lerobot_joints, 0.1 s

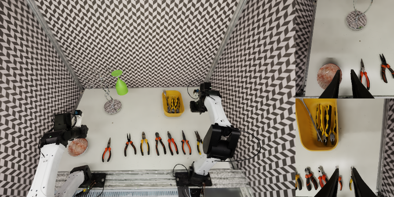R joints -11 97 87 -63 -5 -9, 373 -359 160, 29 3 -96, -2 -100 -3, 33. L joints 11 51 51 -56 7 9, 233 329 180, 56 0 -83, 1 -100 0, 23. Camera -106 -51 869, 64 0 -77, -1 -100 -1
{"right_j1.pos": -10.6, "right_j2.pos": 97.3, "right_j3.pos": 87.5, "right_j4.pos": -63.0, "right_j5.pos": -5.0, "right_j6.pos": -8.9, "right_grip.pos": 34, "left_j1.pos": 10.8, "left_j2.pos": 51.0, "left_j3.pos": 50.8, "left_j4.pos": -55.8, "left_j5.pos": 6.5, "left_j6.pos": 8.7, "left_grip.pos": 24}

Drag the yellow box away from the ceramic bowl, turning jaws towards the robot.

{"right_j1.pos": -13.5, "right_j2.pos": 88.9, "right_j3.pos": 80.6, "right_j4.pos": -58.1, "right_j5.pos": -6.0, "right_j6.pos": -12.1, "right_grip.pos": 36, "left_j1.pos": 10.8, "left_j2.pos": 51.0, "left_j3.pos": 50.8, "left_j4.pos": -55.8, "left_j5.pos": 6.5, "left_j6.pos": 8.7, "left_grip.pos": 25}
